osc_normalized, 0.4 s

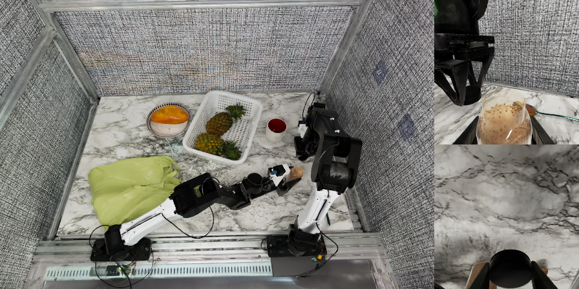R 341 -388 70, 1 -2 -100, 0 -100 2, 42. L 253 -335 71, 33 -94 11, -94 -33 0, 50. Camera -183 -37 961, 55 0 -84, -2 -100 -1

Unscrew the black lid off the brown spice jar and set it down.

[-0.025, 0.006, -0.179, -0.002, 0.023, -0.019, 0.41, 0.000, 0.000, 0.000, 0.000, 0.000, 0.000, 0.36]
